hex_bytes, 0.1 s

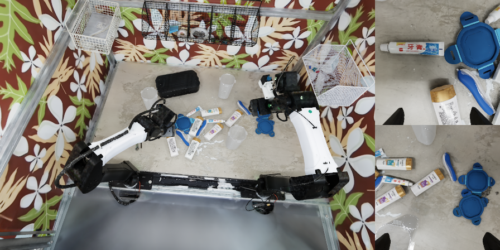R 321 688 455, -10 87 49, 98 -1 22, 94. L -95 851 422, 13 89 43, 99 -14 0, 65. Camera 944, 1 88 47, 100 -2 0

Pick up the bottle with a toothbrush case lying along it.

80080080080080080000077E8687FE8577917D659E
